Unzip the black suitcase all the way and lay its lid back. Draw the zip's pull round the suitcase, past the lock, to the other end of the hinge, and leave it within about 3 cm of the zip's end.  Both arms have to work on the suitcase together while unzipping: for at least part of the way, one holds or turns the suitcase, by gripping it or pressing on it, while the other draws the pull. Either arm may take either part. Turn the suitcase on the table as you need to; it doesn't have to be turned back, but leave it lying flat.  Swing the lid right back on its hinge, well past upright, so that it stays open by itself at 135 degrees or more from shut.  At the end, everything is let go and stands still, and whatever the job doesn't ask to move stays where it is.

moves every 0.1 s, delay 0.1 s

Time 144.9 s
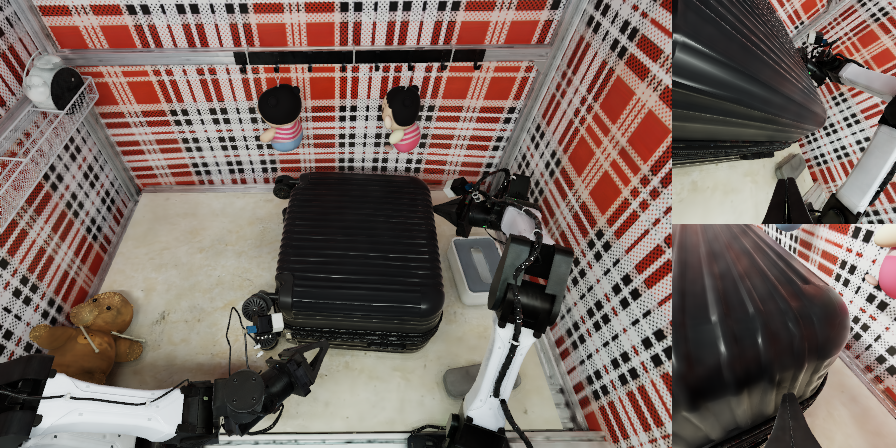C550 R562681413420534550547484587000 L497674320570518569548416474000

L475531517486472480500
L473531517487471480500
L471529519489470480500
L469528521490470480500
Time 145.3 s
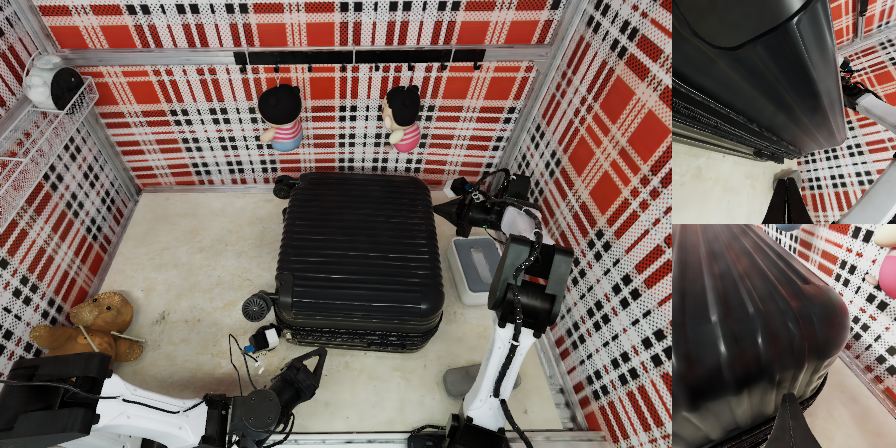C550 R562681413420534550547484587000 L496683321560519578539408492000

L471520519494476485500
L470517519496477486500
L471515517497478487500
L471519517498479489500
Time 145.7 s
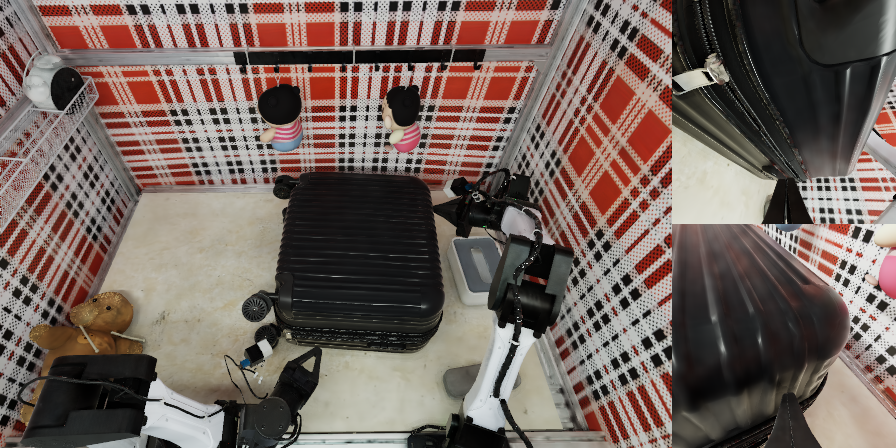C550 R562681413420534550547484587000 L492690325547517587523403506000

L474514514499483492500
L475510513500484493500
L476507513500485494500
L476510513500485496500
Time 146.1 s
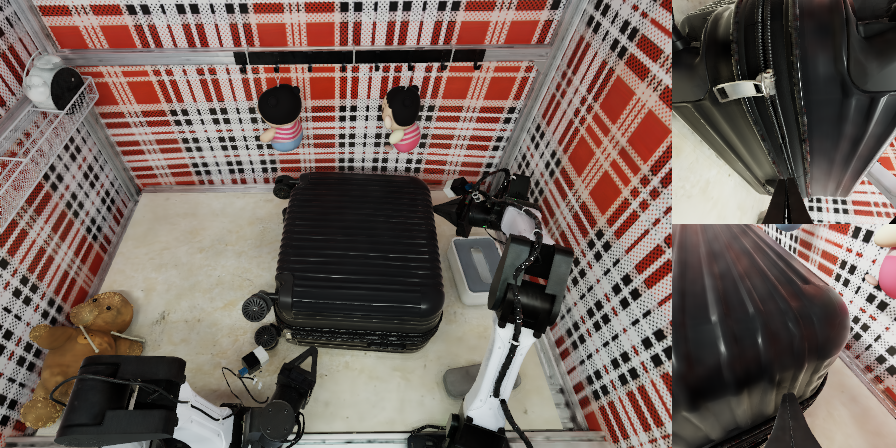C550 R562681413420534550547484587000 L490693327540514590513401510000

L476512513499486497500
L477511513500486497500
L477510513500486497500
L478510512500486498500
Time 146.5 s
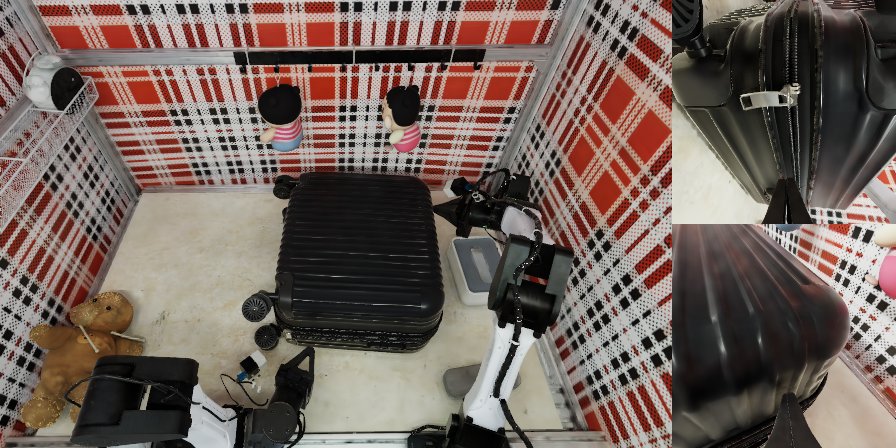C550 R562681413420534550547484587000 L488696328536514592508401512000

L480506511500488499500
L481504510501490500500
L481505509501491502500
L481505509501491503500
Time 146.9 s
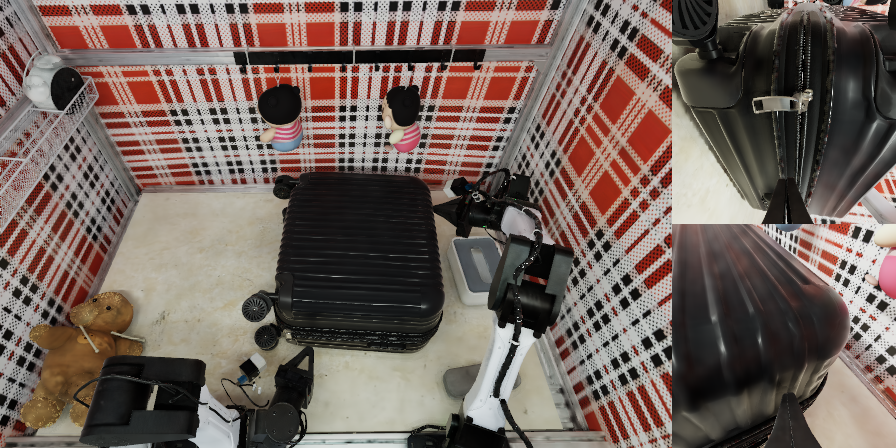C550 R562681413420534550547484587000 L488696328534514593503401513000

L481506509501491504500
L481506509501491504500
L483506508501493505500
L487506506501495505500
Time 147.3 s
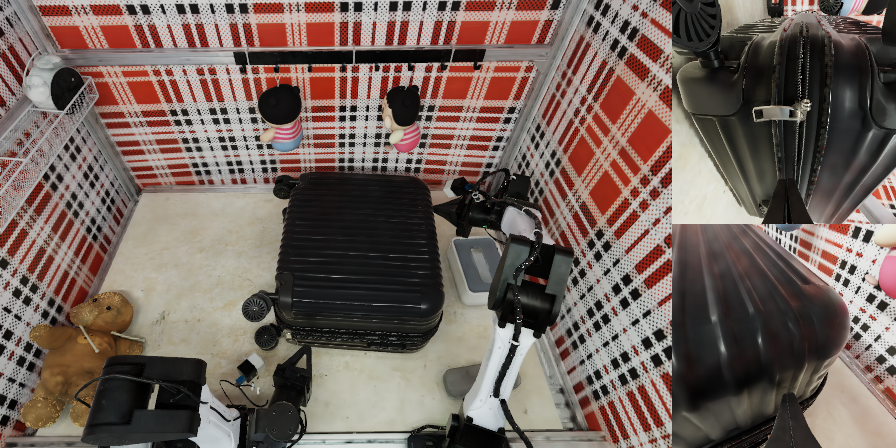C550 R562681413420534550547484587000 L485696330529513595502401513000

L491505503500497504500
L496503501
L499502500
hold
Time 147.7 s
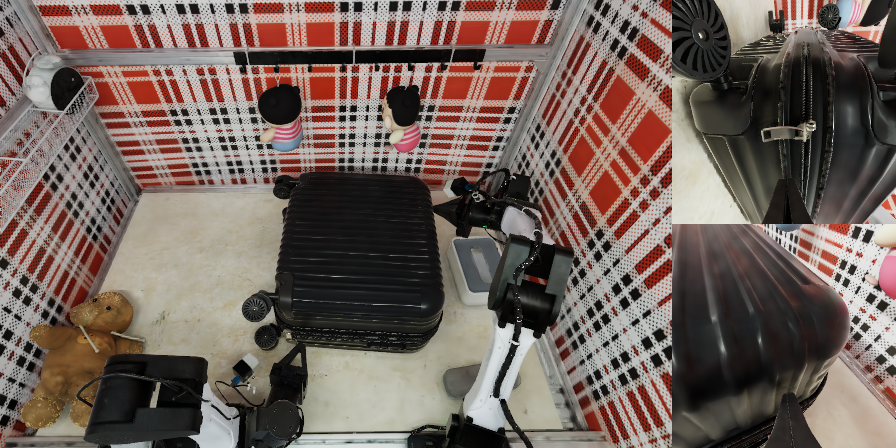C550 R562681413420534550547484587000 L483698331526514596506401513000

hold
hold
L499499504498501500500
L498499507496501501500
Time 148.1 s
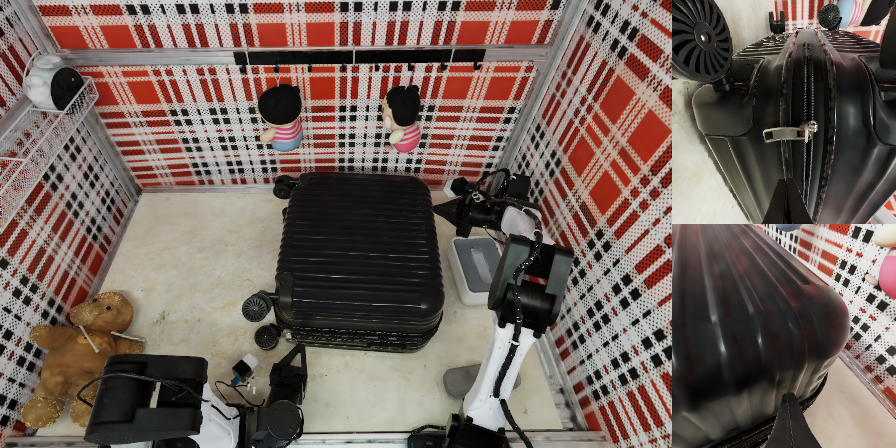C550 R562681413420534550547484587000 L483698331525514596506401513000

L499498507495502501500
L502497506495503500500
L505500505496503500500
L505501507496502500500
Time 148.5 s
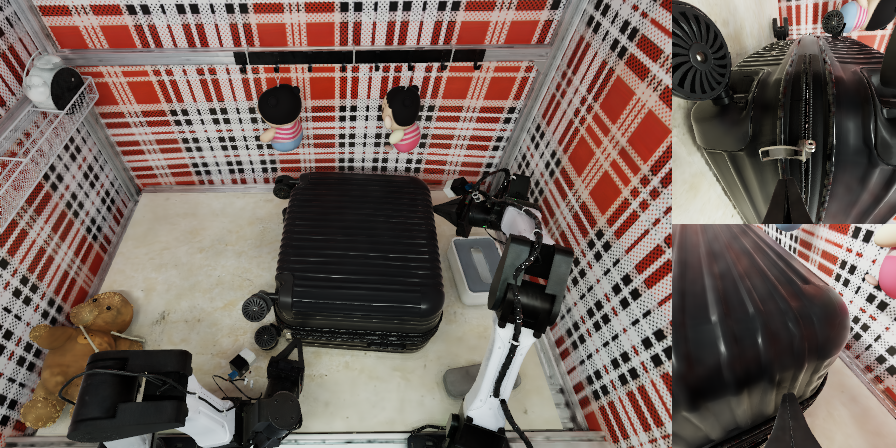C550 R562681413420534550547484587000 L481698334524518595508402517000

L507499507497502498500
L508496505498502497500
L510494502499503496500
L510493500499503496500
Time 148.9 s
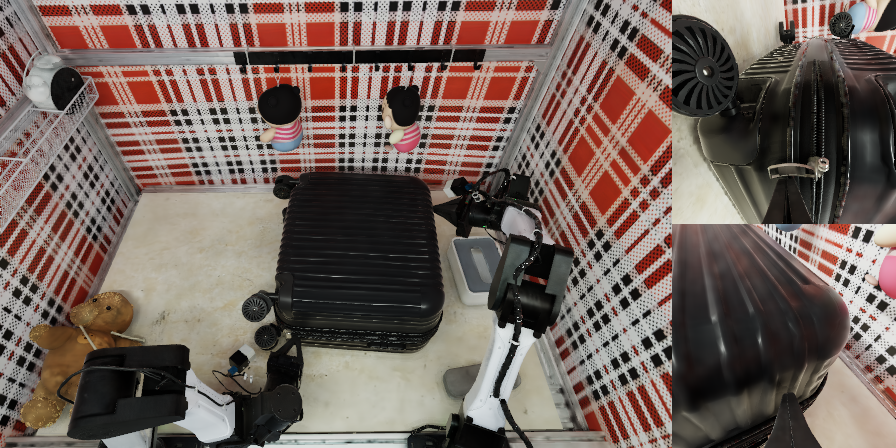C550 R562681413420534550547484587000 L480700336523521595510402519000

L509493500500502496500
L509492500500502496500
L509492500500502496500
L507493500500502497500
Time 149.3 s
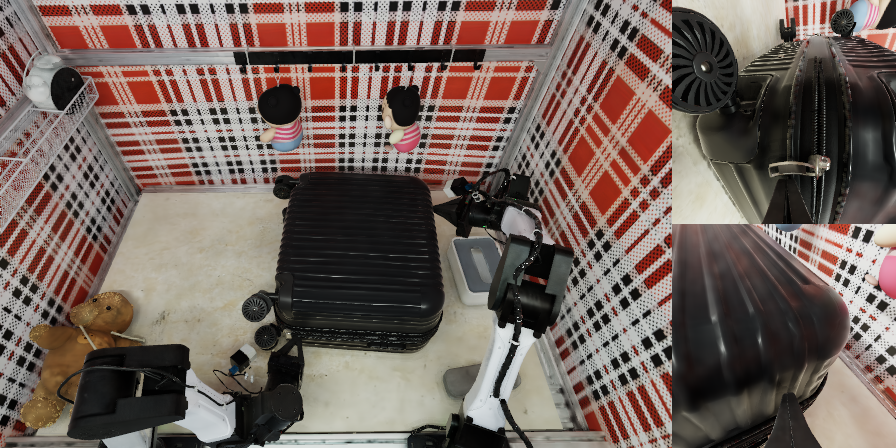C550 R562681413420534550547484587000 L481700336524521595509402519000

L504495500
L502497500
L501498500
hold
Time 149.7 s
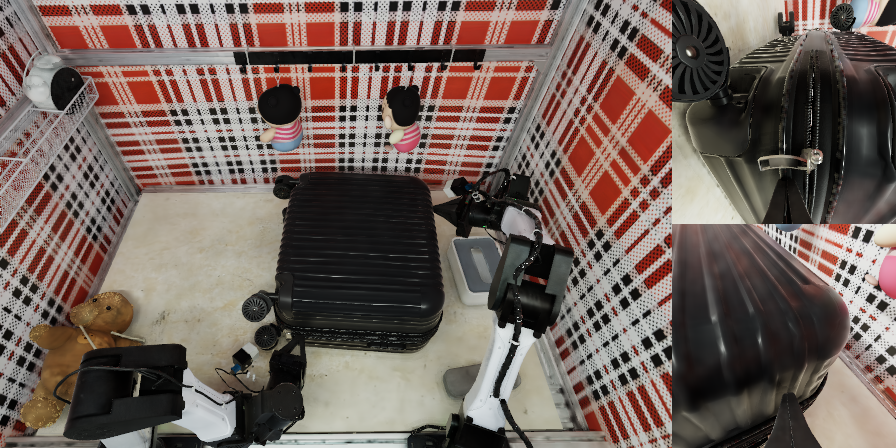C550 R562681413420534550547484587000 L482698336526521594508402519000

L497499501497504500500
L493499501495509501500
L489501501493513502500
L487504501492515504500
